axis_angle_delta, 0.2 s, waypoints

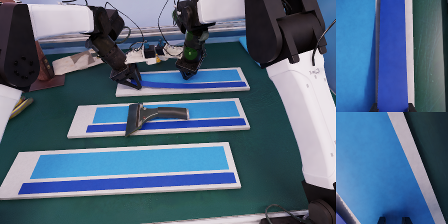R 504 -126 26, 27 9 -96, 86 -46 20, 18. L 464 39 33, -1 -49 -87, -100 3 0, 26. Camera -98 -37 462, 70 -2 -71, -6 -100 -3

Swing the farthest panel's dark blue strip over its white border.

right position: -0.2 -0.1 -0.4; rotation: -0.36 0.93 0.00 0.7; gripper: 1.8
left position: 0.0 0.0 0.1; rotation: -0.27 0.85 -0.45 0.1; gripper: 5.2
